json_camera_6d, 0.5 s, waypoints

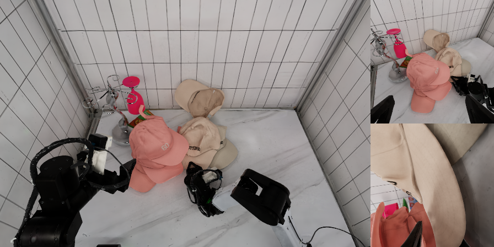R 28 197 973, -19 -46 87, 7 88 48, 33. L -186 94 598, 34 -42 84, 93 29 -24, 91. Camera 903, 0 -64 -77
{"right": {"position": [0.028, 0.197, 0.973], "rotation": [0.979, -0.151, 0.139, 0.067, 0.876, 0.477], "gripper": 0.033}, "left": {"position": [-0.186, 0.094, 0.598], "rotation": [0.141, -0.862, -0.487, 0.929, 0.285, -0.237], "gripper": 0.091}}

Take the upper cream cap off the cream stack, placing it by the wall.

{"right": {"position": [0.024, 0.197, 0.972], "rotation": [0.974, -0.175, 0.145, 0.087, 0.878, 0.471], "gripper": 0.021}, "left": {"position": [-0.186, 0.094, 0.598], "rotation": [0.139, -0.866, -0.480, 0.926, 0.285, -0.246], "gripper": 0.092}}
